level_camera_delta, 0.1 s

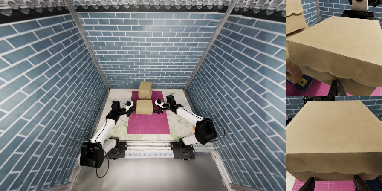R 101 674 400, -96 29 0, 1 3 100, 56. L -69 660 388, 90 26 36, 38 -2 -93, 2. Camera 884, 1 76 64, 100 -1 0

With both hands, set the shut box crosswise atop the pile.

R487423506505511511501 L497446525499491495499
